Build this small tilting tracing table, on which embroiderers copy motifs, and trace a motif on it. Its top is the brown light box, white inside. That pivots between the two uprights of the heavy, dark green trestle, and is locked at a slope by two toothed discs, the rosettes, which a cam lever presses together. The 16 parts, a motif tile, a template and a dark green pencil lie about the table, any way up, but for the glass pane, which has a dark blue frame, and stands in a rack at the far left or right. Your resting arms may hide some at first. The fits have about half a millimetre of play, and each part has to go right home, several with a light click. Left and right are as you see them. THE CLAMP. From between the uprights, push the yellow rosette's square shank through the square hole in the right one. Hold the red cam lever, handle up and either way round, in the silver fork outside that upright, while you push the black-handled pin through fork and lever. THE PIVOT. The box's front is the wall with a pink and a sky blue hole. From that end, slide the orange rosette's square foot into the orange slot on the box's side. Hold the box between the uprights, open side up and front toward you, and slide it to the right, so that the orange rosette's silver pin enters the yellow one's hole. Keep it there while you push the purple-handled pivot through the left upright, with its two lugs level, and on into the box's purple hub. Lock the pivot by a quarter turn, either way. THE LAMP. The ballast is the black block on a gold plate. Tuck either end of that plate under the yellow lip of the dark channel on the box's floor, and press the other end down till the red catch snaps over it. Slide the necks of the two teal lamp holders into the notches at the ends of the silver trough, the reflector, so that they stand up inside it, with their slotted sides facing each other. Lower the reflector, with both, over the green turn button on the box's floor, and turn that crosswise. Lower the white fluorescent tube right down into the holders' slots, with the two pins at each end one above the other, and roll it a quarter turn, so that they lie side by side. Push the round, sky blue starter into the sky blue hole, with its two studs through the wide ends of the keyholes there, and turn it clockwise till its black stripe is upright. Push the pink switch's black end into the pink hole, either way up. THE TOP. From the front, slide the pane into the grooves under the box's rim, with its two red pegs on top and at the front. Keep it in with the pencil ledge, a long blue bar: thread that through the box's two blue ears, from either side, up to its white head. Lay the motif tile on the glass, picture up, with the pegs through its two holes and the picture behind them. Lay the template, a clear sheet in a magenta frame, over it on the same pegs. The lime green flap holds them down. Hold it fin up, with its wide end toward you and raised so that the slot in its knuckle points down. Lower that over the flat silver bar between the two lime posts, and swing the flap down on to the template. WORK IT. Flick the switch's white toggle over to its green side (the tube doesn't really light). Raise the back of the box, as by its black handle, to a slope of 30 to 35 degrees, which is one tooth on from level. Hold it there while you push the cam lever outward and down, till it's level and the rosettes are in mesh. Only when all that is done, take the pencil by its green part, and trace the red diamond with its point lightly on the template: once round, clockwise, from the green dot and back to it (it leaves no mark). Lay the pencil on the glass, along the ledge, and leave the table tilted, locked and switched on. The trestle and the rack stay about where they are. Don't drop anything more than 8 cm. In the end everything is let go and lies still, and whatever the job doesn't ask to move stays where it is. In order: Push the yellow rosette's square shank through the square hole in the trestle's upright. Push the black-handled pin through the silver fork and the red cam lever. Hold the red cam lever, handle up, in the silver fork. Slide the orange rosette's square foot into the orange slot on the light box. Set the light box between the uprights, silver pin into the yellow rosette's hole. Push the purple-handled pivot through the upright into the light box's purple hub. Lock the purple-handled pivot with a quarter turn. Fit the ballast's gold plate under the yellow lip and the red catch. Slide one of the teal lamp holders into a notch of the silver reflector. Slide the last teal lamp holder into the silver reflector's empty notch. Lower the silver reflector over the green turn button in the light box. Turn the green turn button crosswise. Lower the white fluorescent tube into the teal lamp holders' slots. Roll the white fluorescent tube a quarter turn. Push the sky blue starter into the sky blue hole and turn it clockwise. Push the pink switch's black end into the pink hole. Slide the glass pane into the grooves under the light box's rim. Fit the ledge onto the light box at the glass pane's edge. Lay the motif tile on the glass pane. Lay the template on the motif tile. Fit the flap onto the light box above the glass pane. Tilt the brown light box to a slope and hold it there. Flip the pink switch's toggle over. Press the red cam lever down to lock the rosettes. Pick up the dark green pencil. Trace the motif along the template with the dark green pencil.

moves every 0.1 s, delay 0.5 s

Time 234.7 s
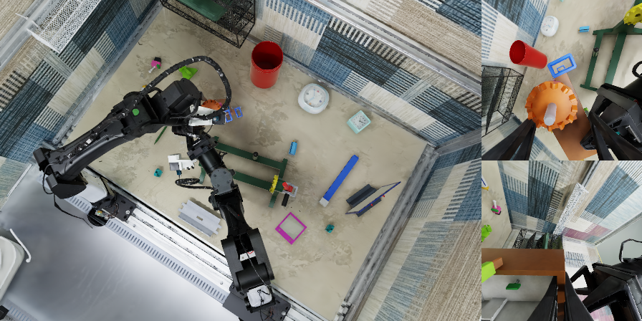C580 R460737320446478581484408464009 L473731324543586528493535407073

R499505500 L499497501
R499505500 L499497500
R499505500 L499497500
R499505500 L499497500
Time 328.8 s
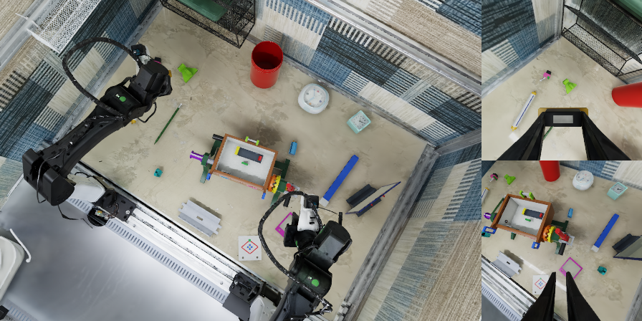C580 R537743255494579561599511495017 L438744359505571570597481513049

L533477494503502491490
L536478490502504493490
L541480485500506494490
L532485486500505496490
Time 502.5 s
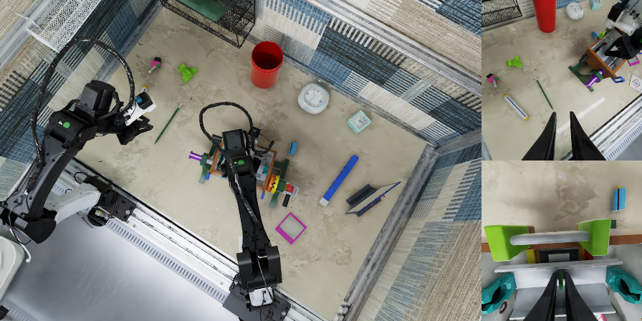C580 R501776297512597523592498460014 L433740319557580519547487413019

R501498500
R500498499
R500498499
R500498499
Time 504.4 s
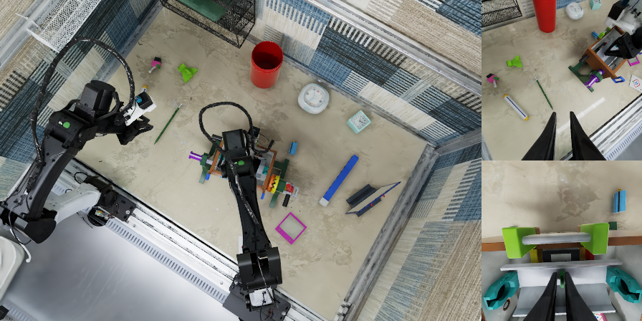C580 R501775297511596525592499461014 L433740319557580519547487413019

R500462491502499500500 L474530532497480510500
R500471492 L479523524498484508500
R508474486502496501500 L480521522499485508500
R516476482504494501500 L480521521499485508500
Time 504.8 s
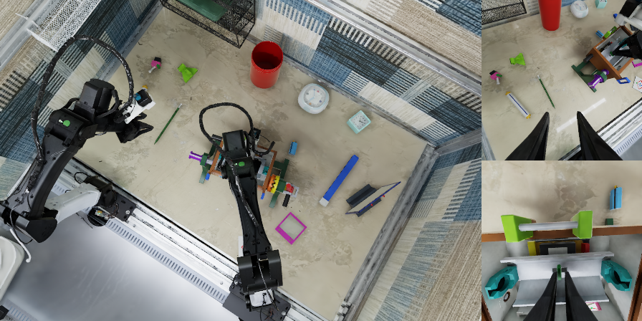C580 R501772295511597523592499460014 L431742321554582521552487415039

R521476477505493501500 L478524521499483509500
R528481475506492501500 L477527521499482509500
R529488477508490501500 L477528519499482509500
R529496478508488501500 L476527519500481509500
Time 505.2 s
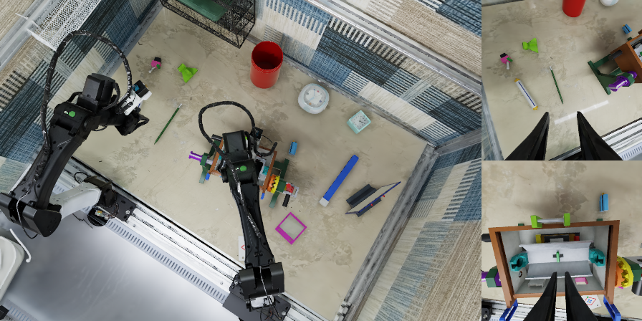C580 R502762293511596526592501460014 L425749329543587526566490426039

R528496481508487501500 L477527517501481509500
R527492484509486501500 L478527516503481509500
R525491485510486501500 L479526515503481509500
R524490482510486501500 L480527515505480508500
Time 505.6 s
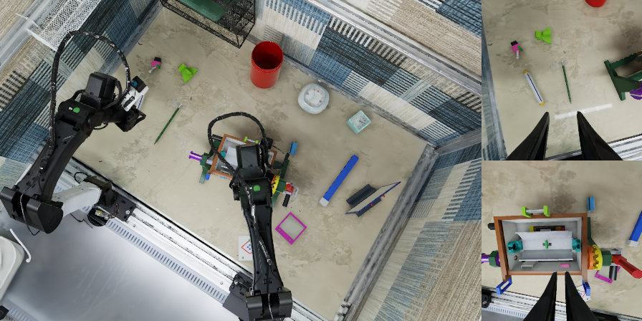C580 R511754283508594532593505464014 L419757334532590529577494436039

R523489480510485501500 L482528515506480508500
R522487480510485501500 L482529514506481508500
R517487482510485500500 L485530517506484507500
R510489484509485499500 L487530519506486506500
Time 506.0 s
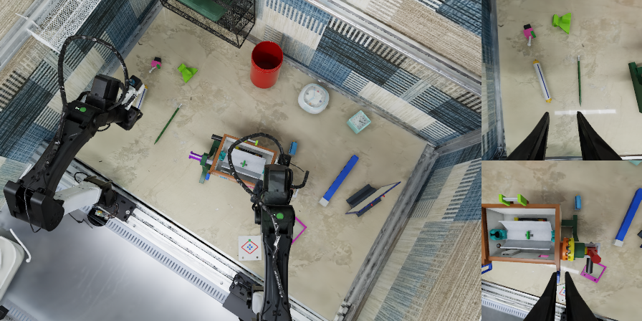C580 R521753274505592538595508469014 L414764336521592533585499447039

R505492487508486499500 L489528519506489504500
R503495490506487500500 L491523517506491503500
R502496492505489500500 L493517516506493503500
R500498497503491501500 L494511513505494502500
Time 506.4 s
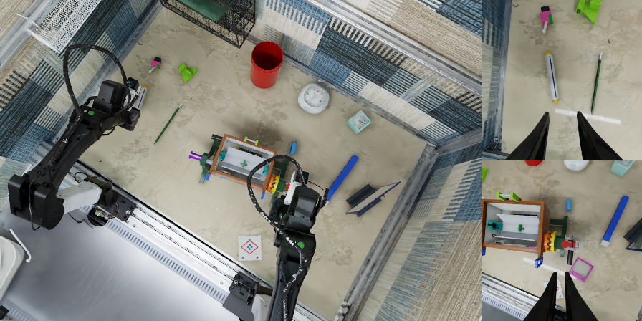C580 R531749265501588547596511476014 L410773338509592537592507462039

R498498497503492501500 L495506509504495502500
R499498497503493501500 L495504505502496502500
R500497496503493500500 L494504503501497502500
R500497496503494500500 L494504501501497503500
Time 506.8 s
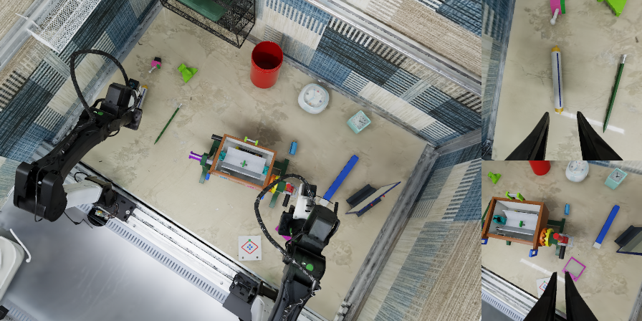C580 R536745259499583555598511485014 L407782342502592540595511470039

R499498497503494500500 L494505501500497503500
R500498496504494500500 L494505500500498502500
R499499498503495501500 L497503500
R498500501502495501500 L498501500
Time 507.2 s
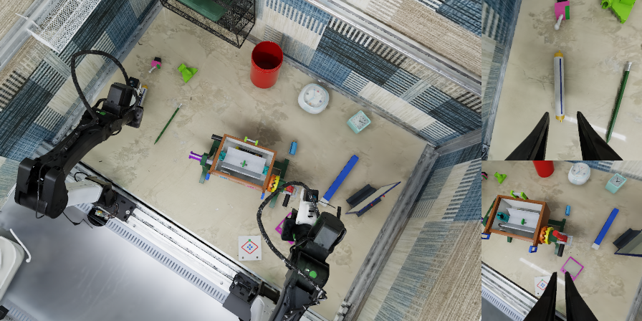C580 R537744257497582557599511489014 L408783344502590543595512472039

R497501504501495502500
R498501504501496502500
R498502504500496502500
R499502504500497501500
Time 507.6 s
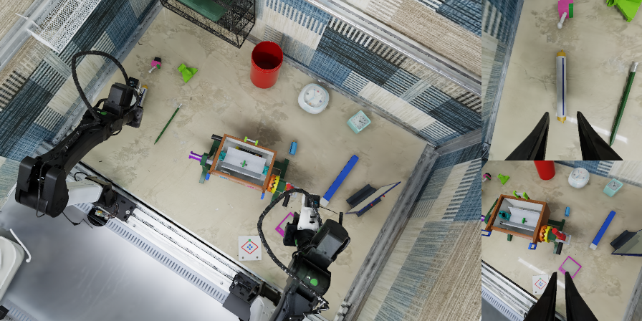C580 R538743255498580559599510491014 L407784344499590543596513474039

R499502504
R500501503
R500500502
R500499502
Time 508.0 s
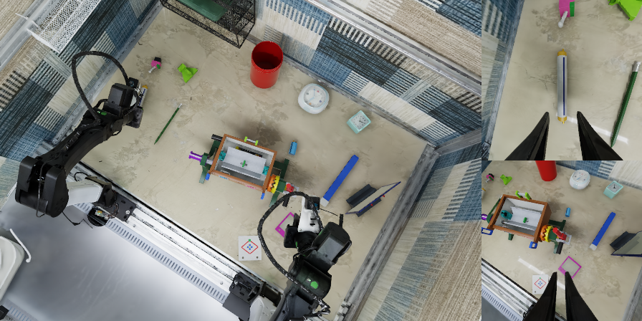C580 R538742254496580560599510493014 L406784344499590543596514474039

R500498501
R501498501
R501498501
R501498501
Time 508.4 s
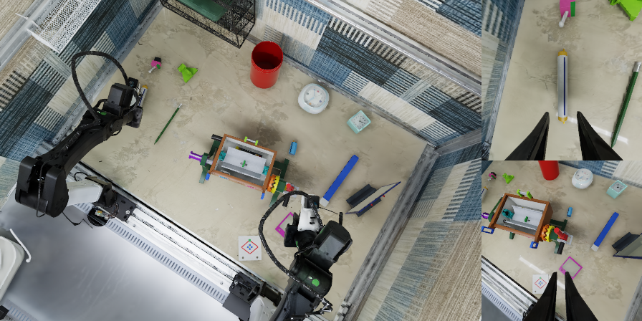C580 R537743255494580560599511495014 L406784344499590543596514474039

R500498501
R501498501
R501498501
R501498501
R501498501
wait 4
L500510505
L499517509
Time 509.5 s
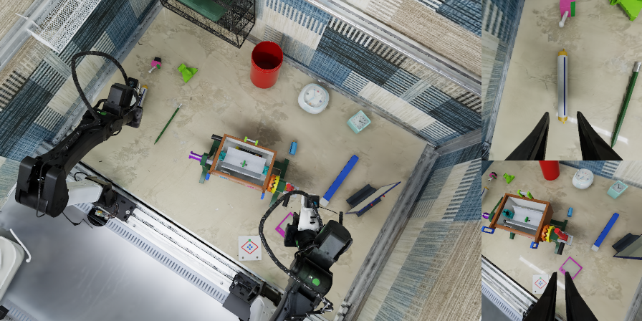C580 R537743255494580560599511495014 L406784344499590543596514474039

L499520509
L500521508
L502516508
L503515509500501499500
L502511506
L502509505
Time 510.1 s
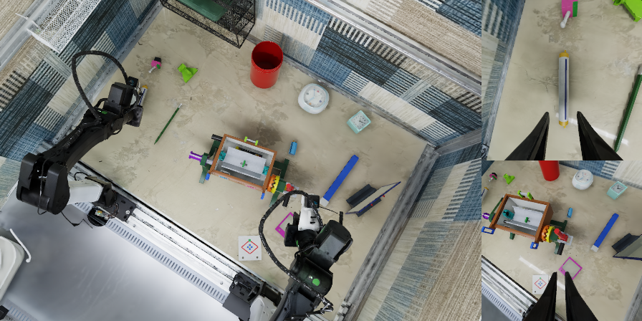C580 R537743255494580560599511495014 L406787346498590543596514475039

L502508504
L502509504
L501510504
L501511503
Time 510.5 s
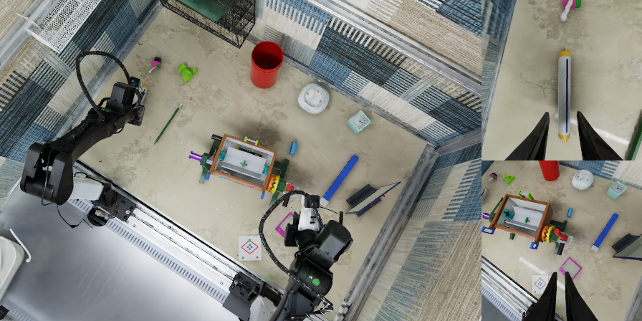C580 R537743255494580560599511495014 L405792348498591542596514475039

L501512503
L501510501
L501507500
L500505499
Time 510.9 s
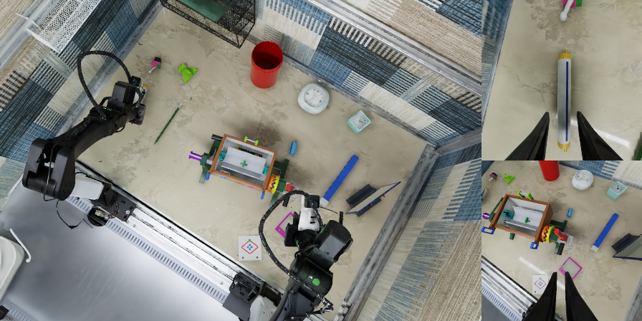C580 R537743255494580560599511495014 L406794350498590543596513475039

L500504499
L500505498
L501505498
L501505498
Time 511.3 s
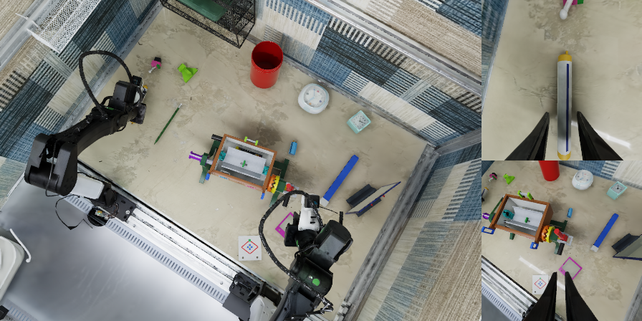C580 R537743255494580560599511495014 L406795351499590543596513475039

L501503498
hold
hold
hold
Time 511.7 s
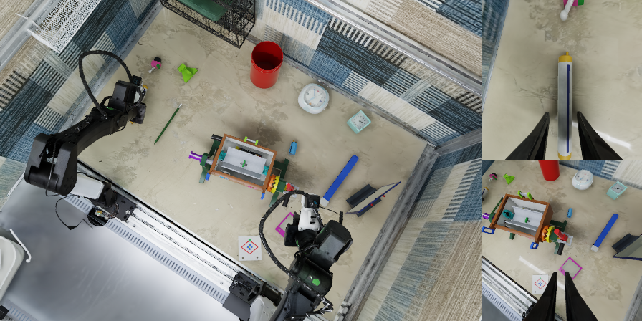C580 R537743255494580560599511495014 L405796351499590543596513475039

L500500500500500500461
L500500500500500500461
L500500500500500500482
L500500499500500500481
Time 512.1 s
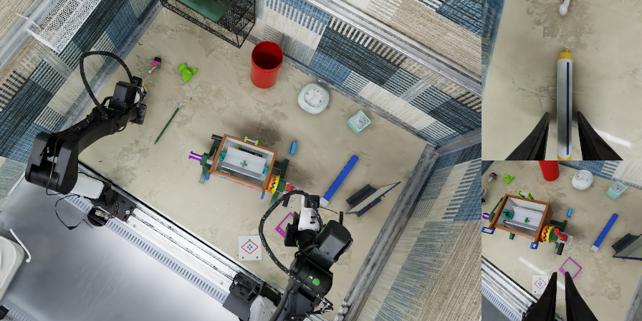C580 R537743255494580560599511495014 L405797351498591542596513475039

L500500499500500500481
hold
hold
hold
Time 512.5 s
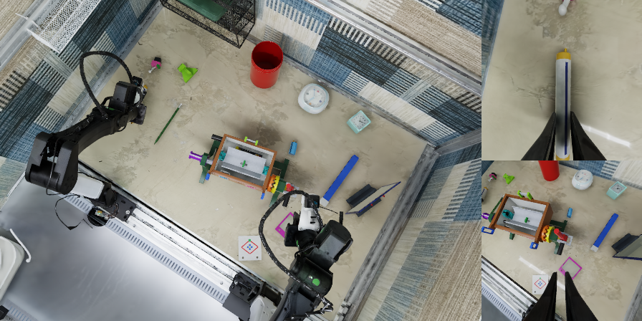C580 R537743255494580560599511495014 L405797351499591542596513475019

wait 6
L501489500
L502478501
L516463508499507498490
L530450518499513495490
L546441525499520493490
L553442522497524492490
L555451512494526492490
L554460504492527493490
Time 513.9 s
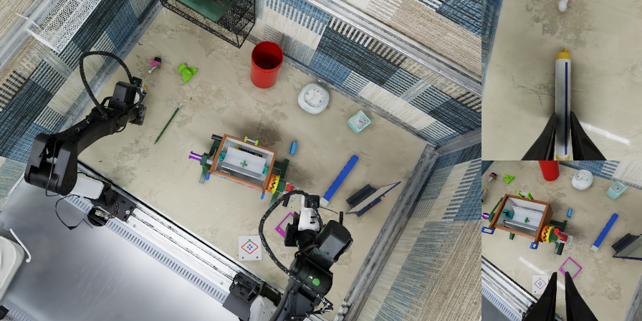C580 R537743255494580560599511495014 L405794349498592540596513474019

L555465495491528494490
L557463490492528495490
L553467486493526496490
L547473482494523496490
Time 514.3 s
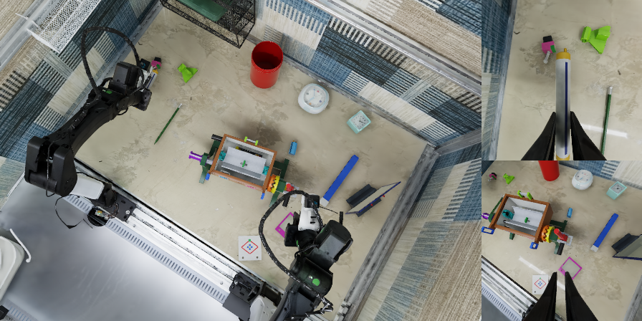C580 R537743255494580560599511495014 L421774360515590541589506455019

L540478481494520497490
L528486486496514498490
L529485485497513498490
L532485482497514499490
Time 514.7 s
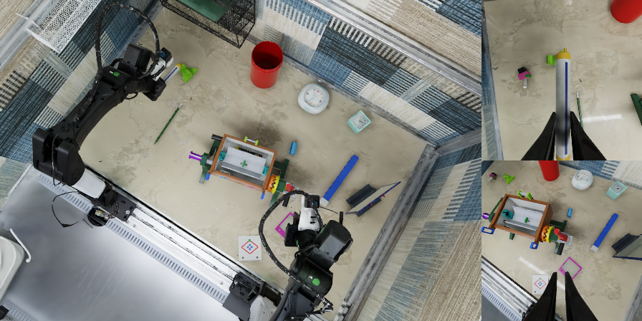C580 R537743255494580560599511495014 L437764360528591531576499435019

L538481481497516498490
L532484485498513498490
L529486481498513498490
L530488477497513499490
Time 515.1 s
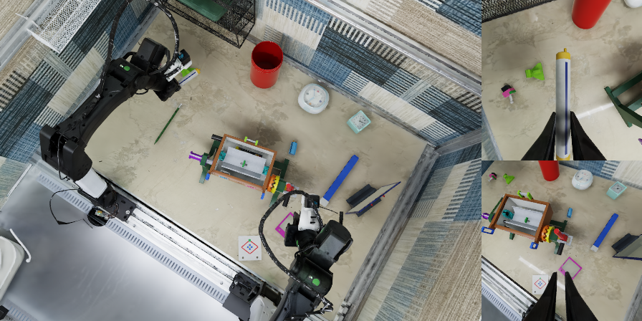C580 R537743255494580560599511495014 L449758354535591520561494421019

L535486475498515499490
L530488480498513499490
L528490476497513499490
L527491474497513499490
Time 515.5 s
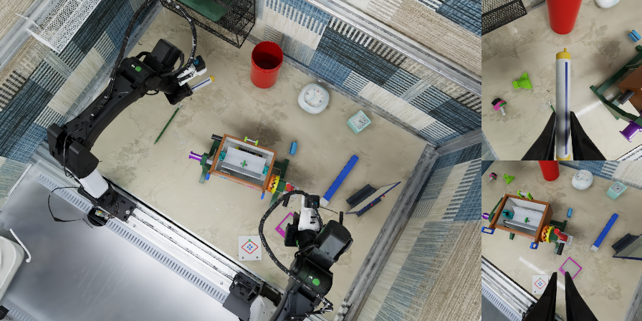C580 R537743255494580560599511495014 L459754349538591514550493414019

L530490470497515499490
L526491475497512499490
L526493472496513499490
L524494470495514499490
